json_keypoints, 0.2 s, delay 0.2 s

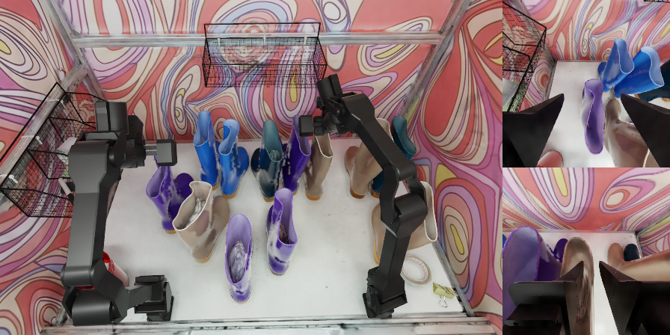R 460 -200 265, 61 -10 -79, -3 -99 10, 23. L 287 312 348, 71 1 -71, 2 -100 0, 86. Camera -208 43 874, 64 0 -77, -1 -100 -1
{"right": {"points": [387.4, -187.7, 359.8, 461.2, -178.2, 263.2, 459.7, -221.4, 267.6]}, "left": {"points": [202.7, 310.5, 433.2, 288.7, 259.2, 348.5, 286.1, 365.2, 348.0]}}

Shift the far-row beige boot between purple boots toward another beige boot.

{"right": {"points": [387.6, -188.5, 357.9, 460.9, -189.9, 262.4, 460.3, -209.8, 264.3]}, "left": {"points": [202.9, 310.4, 433.3, 288.7, 259.3, 348.5, 286.1, 364.9, 347.9]}}
